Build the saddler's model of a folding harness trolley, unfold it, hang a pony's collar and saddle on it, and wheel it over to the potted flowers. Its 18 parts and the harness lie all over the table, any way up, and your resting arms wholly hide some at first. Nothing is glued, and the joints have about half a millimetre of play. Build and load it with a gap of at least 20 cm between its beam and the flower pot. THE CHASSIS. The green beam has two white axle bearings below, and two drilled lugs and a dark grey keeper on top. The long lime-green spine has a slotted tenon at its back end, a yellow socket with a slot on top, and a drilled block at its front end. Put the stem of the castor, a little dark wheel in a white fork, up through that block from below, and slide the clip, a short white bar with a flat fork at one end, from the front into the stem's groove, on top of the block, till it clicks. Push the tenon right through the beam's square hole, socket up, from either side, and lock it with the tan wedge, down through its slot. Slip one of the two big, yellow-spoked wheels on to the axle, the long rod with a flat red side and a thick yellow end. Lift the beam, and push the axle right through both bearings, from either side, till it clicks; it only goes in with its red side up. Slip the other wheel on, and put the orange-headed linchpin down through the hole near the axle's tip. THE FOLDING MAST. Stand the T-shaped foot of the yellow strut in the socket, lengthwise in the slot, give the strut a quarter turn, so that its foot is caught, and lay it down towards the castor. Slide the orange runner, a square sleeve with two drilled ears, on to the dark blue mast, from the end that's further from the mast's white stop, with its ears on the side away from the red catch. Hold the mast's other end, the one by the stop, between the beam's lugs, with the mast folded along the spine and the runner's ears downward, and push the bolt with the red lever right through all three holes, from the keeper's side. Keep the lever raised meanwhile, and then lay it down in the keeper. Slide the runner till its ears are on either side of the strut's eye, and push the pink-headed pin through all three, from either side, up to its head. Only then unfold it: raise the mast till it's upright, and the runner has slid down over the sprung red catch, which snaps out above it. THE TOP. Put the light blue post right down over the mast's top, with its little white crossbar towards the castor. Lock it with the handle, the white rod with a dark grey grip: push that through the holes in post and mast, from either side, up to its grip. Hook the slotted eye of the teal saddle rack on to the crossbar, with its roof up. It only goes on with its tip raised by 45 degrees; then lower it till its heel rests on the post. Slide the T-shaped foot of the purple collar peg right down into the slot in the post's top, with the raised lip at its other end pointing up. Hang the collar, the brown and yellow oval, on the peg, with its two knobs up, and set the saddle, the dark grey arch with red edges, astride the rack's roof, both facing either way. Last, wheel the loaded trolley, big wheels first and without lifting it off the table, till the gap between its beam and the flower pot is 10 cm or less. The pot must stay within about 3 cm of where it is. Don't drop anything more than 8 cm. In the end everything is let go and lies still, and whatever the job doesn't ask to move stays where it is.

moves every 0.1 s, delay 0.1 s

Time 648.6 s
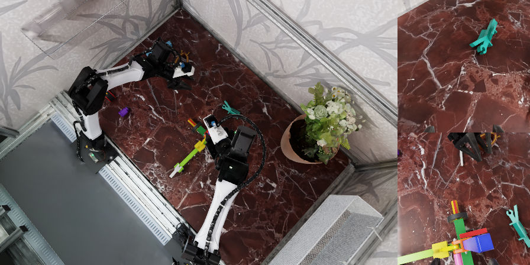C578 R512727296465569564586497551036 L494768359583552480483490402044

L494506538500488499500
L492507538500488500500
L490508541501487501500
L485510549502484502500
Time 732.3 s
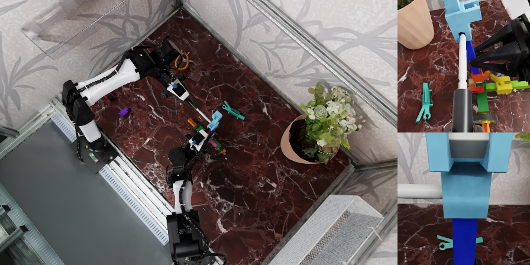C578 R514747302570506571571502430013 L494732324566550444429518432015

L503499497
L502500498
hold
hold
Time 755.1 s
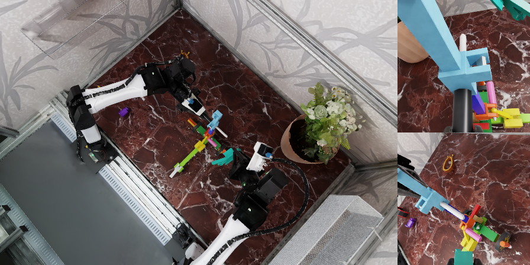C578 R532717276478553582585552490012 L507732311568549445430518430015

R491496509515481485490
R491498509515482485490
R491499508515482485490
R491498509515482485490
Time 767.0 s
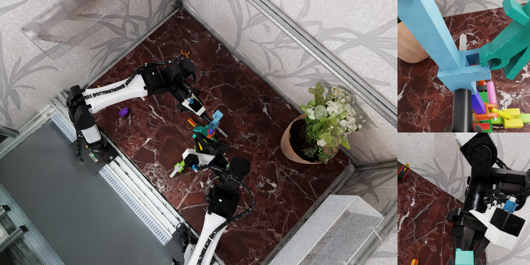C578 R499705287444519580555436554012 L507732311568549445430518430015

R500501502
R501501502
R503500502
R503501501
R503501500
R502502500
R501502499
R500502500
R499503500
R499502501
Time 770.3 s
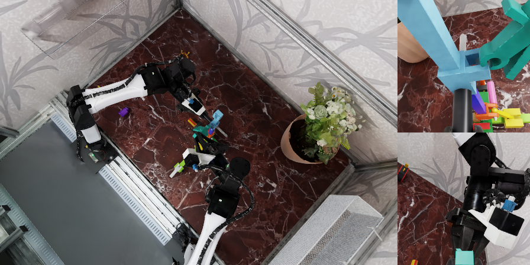C578 R499705288444519581556436553012 L507732311568549445431518430015

R491488493
R491488493
R489486493503496500490
R488483493505494500490 L500500502
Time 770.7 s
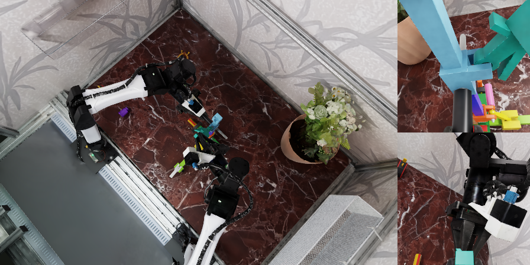C578 R500706288448522582558439553012 L507732309567549444430518431015

R488482493505494500490 L500500503
R488483493505494500490 L500500503
R489483493505495499490 L500500502
R491484493505496499490 L501500503
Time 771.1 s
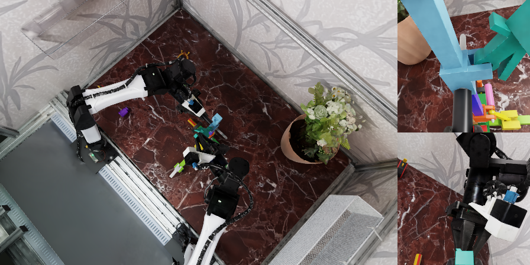C578 R500706288448522582558439554012 L507732309567549444429517431015

R491484494505496499490 L501500503
R492485495505496499490 L501500503
R494489497504496499490 L501500502
R496495499503497499490
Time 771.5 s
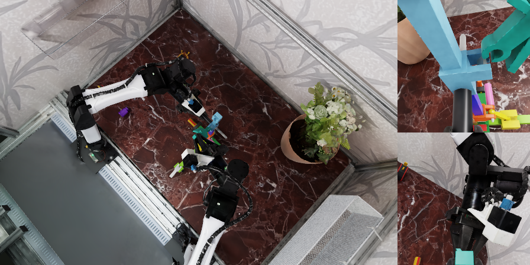C578 R498703286447520582557438553012 L507732310567549444430517431015

R497499500
hold
hold
hold
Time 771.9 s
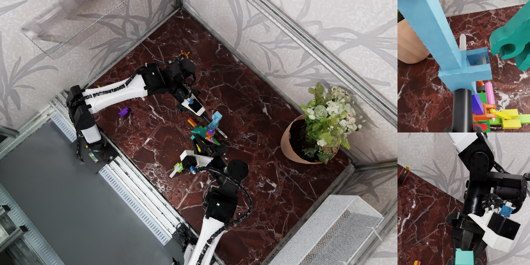C578 R497702286445519581556437553012 L507732310567549444430517431015

R501502501
R501502501
R501503501
R501503501
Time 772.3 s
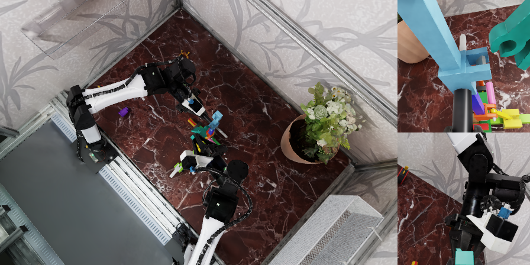C578 R497701286445519581556436553012 L507732310567549445430518431015

R501503501
R501503501
R501503501
R501503501
R502505501499501500490
R502506501
R503508502499502501490
R503507502
R503504502
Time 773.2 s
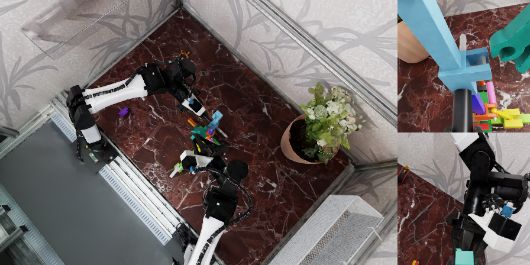C578 R497703286445519581556436553012 L507732310568549445430518431015

R503501501
R503499501
R503500501
R503500501499503501490
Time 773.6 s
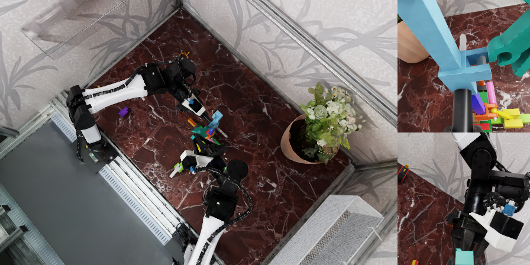C578 R497704286445519581555435553012 L507732310568549445430518431015

R503500501498503501490
R503501500
hold
hold
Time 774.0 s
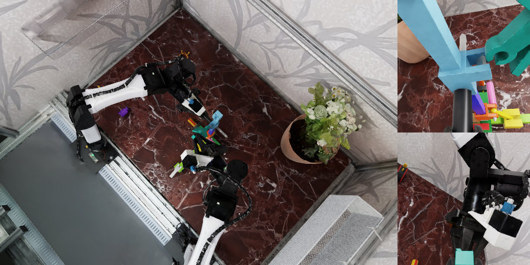C578 R498704287446519582556436552012 L507732310568549445430518431015

hold
hold
hold
hold
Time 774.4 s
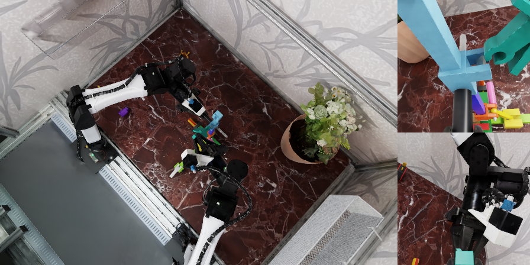C578 R498704287447520582557437552012 L507732310568549445430518431015

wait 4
R500499501
R500499502
R500499502
R500499502
R500499502
R500499502
R500499502
R500499502
R500499502
R500499501
R500499501
hold
hold
hold
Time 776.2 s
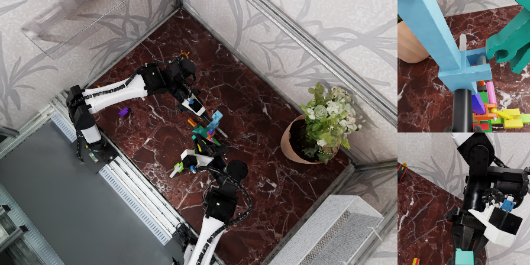C578 R498704286447520582557437552012 L507732310568549445430518431015

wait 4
R501500501
R502501501
R503502502
R503502501
R502502501
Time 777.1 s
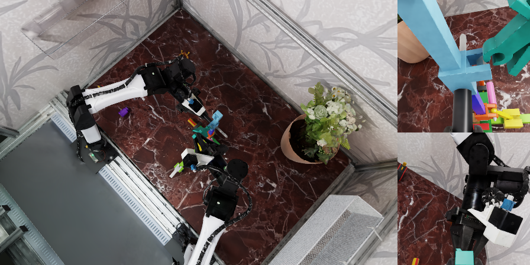C578 R498704287447520582557437552012 L507732310568549445430518431015

R502502501
R503503501
R503504501
R503504501
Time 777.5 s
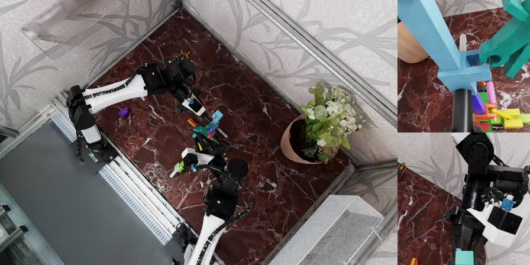C578 R499704288447520582557437552012 L507732310568549445430518431015

R503504501
R503504500
R503504500
R503504500
R502504499
R501504499
R501504499
R501504499
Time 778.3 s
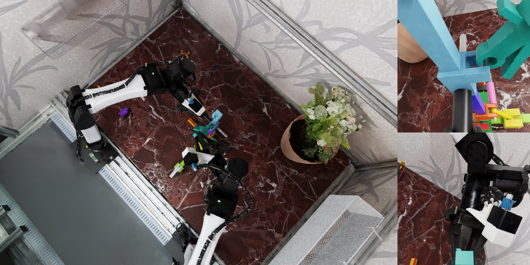C578 R499705288447519582557436552012 L507732311568549445430518430015

R500504499
R500503499
R500503499
R500503500
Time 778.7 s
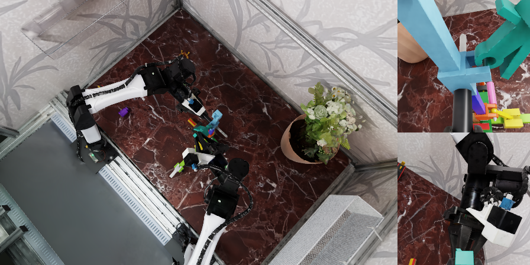C578 R499705288446519582557436552012 L507732311568549445430518430015

R500503500
R500503500
R500503500
R499500499
R497497499500500500490
R497496498
R496495497
R497494497
R496493496
R495491495
R495490494
R494489494
R494487494
R494485494
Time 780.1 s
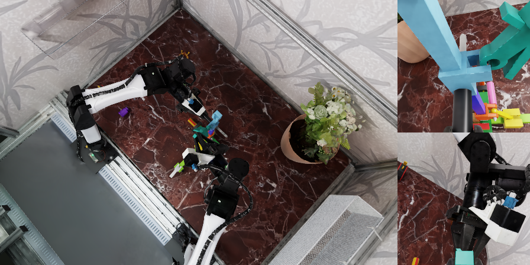C578 R499705287446520582557437553012 L507732311568549445430518430015

R494485494
R494485495
R494485495
R494485495
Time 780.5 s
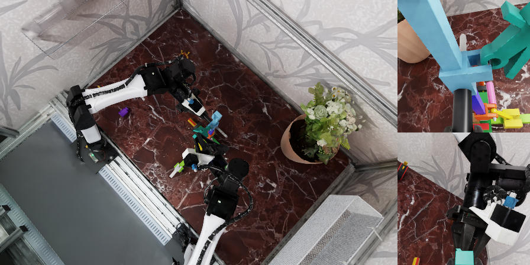C578 R499705287446520582557437553012 L507732310568549445430518431015

R495486496
R498488498
R500492500
R501498501
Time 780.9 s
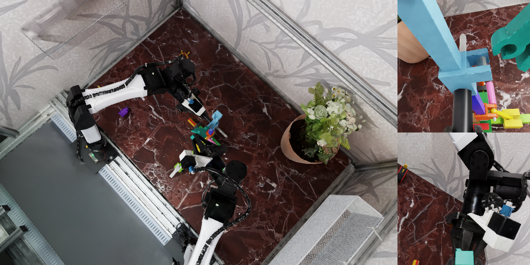C578 R497702286446519582557436552012 L507732310568549445430518431015

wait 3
R501501501
R501503501
R502504502499501500490
R503506502
R504507503
R504508503
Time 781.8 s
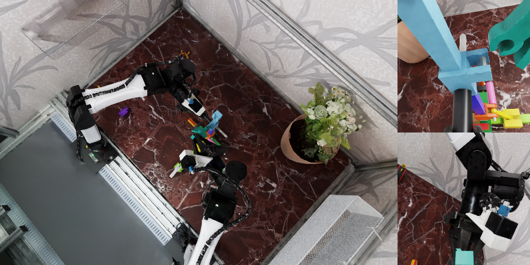C578 R497702286447519583557436551012 L507732310568549445430518431015

R503508503
R503508503
R503508503
R503509503
R503509502
R503509502
R503508502
R502505502
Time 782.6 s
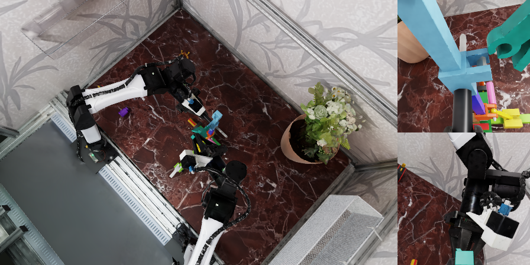C578 R498703286447519583557436551012 L507732310568549445430518431015

R501503501
hold
hold
hold
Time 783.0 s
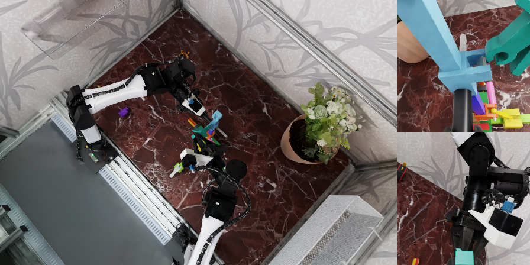C578 R498704287447520582557437552012 L507732310568549445430518431015

hold
R501500500
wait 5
R502500500
R502499500
hold
hold
R499498499
R499498499
R499498499
R499498499
R499498499
R499498499
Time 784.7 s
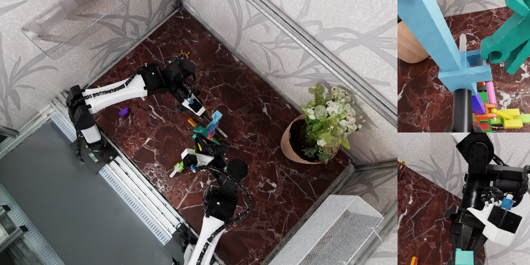C578 R499704287447520583557436552012 L507732310568549445430518431015

R499498499
hold
hold
hold
hold
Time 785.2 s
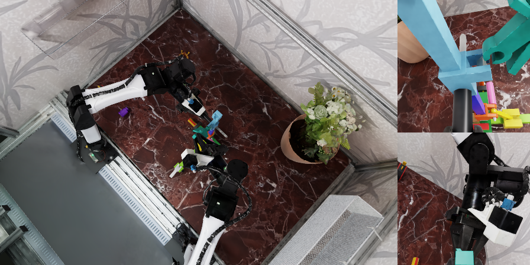C578 R498704287447520582557437552012 L507732310568549445430518431015

R499498500
R498499500
R498499500
hold
R500500501
R501501501
R501501501
R501502502
R502503502
R502504503
R502504503
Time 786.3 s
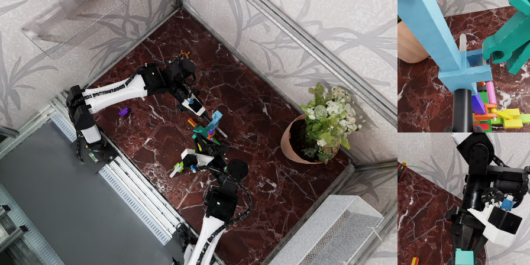C578 R498704287447520582557437552012 L507732310568549445430518431015

R502504503
R502504503
R503504503
R502504503
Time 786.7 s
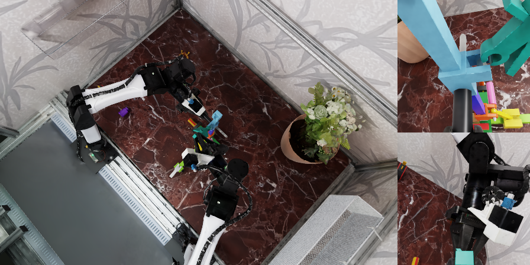C578 R499705287447520582557437552012 L507732310568549445430518431015

R502504503
R502504502
R502504502
R502504502
R502504502
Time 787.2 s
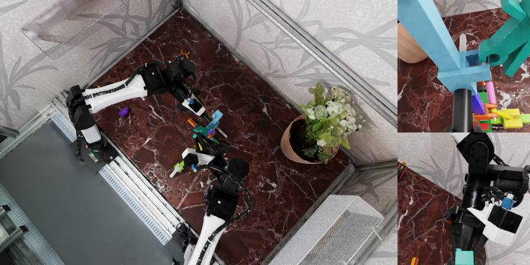C578 R499704287447520582557437552012 L507732310568549445430518431015

R501504502
R501505501
R500504500
R500504500
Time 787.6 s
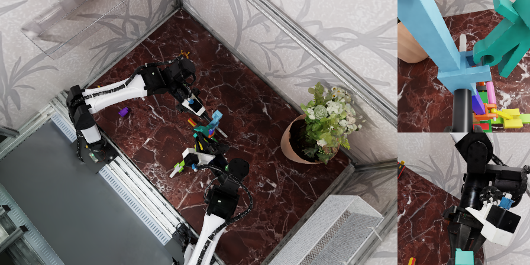C578 R499704288447519582557436551012 L507732310568549445430518431015

R500504500
R500503500
R500503500
R500503500
R501503500
R501503500
R500503500
R500503500
R500503500
R499500499
R497497499500500500490
R497496498
R497495497
R496494497
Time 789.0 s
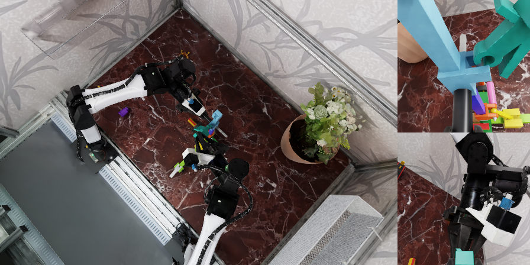C578 R499705288447519582557435551012 L507732311568549445430518430015

R496492496
R496491496
R495487496
R494485495
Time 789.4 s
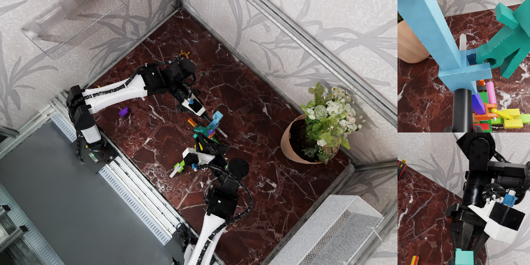C578 R499706288447520583557437552012 L507732310568549445430518431015

R493484494
R493484494
R494484495503499499490
R494484496503499499490
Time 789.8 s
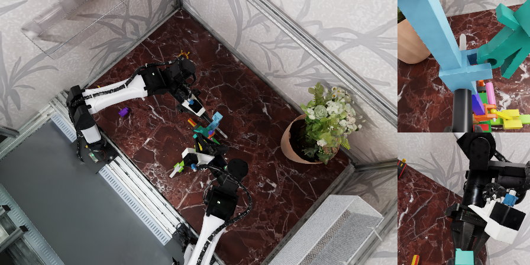C578 R499706287448521583558437552012 L507732310567549445430518431015

R494484496503498499490
R495485496504498499490
R495485496504498499490
R496487497504498499490
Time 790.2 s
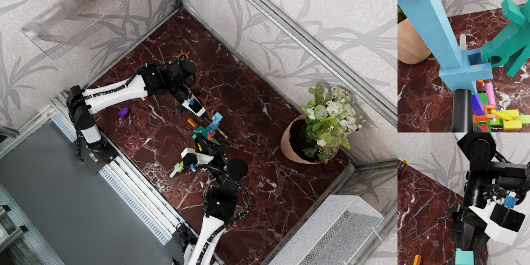C578 R498705287448522583558438553012 L507732310567549445430518431015

R497490499504499500490
R498495500
R499498501
hold
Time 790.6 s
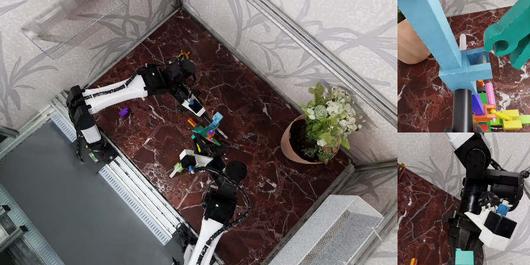C578 R498701286448519583557436551012 L507732310567549445430518431015

R500503501
R500504501
R501505501
R501505500
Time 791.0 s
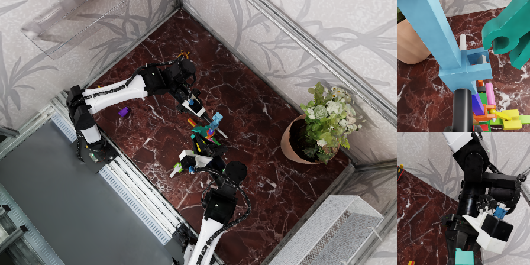C578 R498701286447518583557435550012 L507732310567549445430518431015

R500503500
R501502500
hold
hold
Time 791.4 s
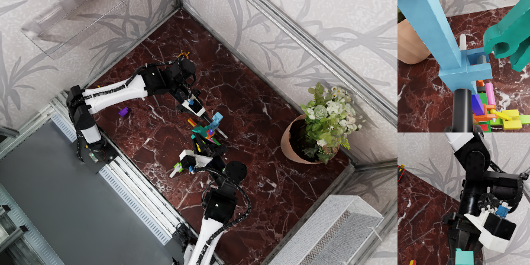C578 R497701286447518583557435551012 L507732310567549445430518431015

R501502500
R502503499
R502504498
R503504498
R502503497
R502501497
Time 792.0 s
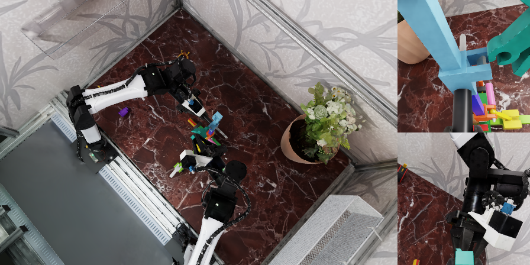C578 R497704286447519582557437552012 L507732310567549445430518431015

R503501496
R504500496503501499490
R504499497503501499490
R503497498
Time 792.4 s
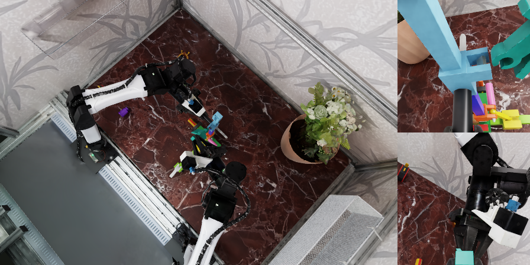C578 R497705285446519582558437552012 L507732310567549445430518431015

R503495499
R503495499
R503496498
R502497498
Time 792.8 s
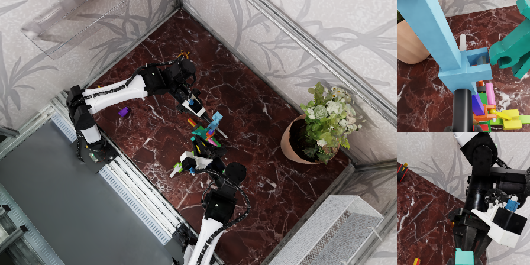C578 R498705285447518583557436551012 L507732310567549445430518431015

R501498499
hold
hold
hold
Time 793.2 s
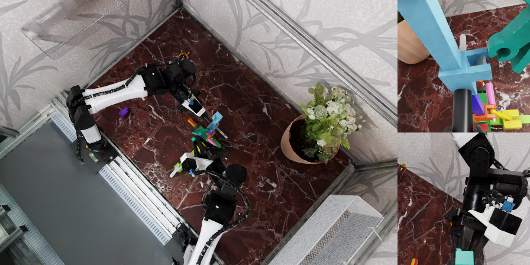C578 R498704285447518583557435550012 L507732310567549445430518431015

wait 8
R501502501
R502503502
R502503502
R502503503
R502504503
R502504503
R503505504
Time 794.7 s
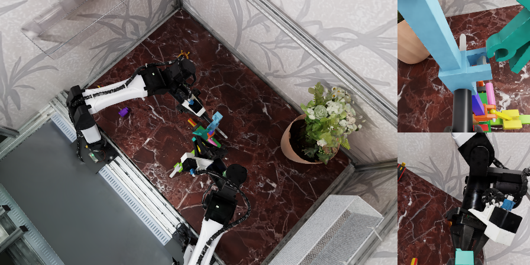C578 R498705285447518583557435550012 L507732310567549445430518431015

R502505504
R502505504
R502505504
R502505503
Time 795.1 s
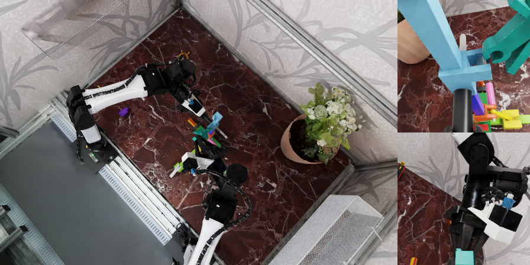C578 R499705285447517583557435550012 L507732310567549445430518431015

R501505503
R501505502
R501504502
R501504502
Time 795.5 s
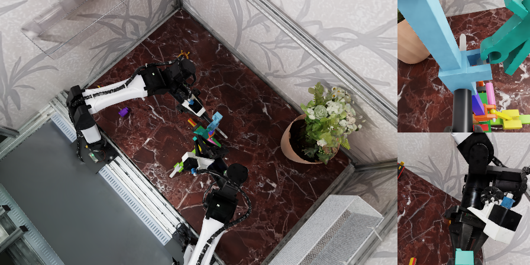C578 R499705285447517583557435550012 L507732310567549445430518431015

R501504502
R501504502
R501504501
R501504501
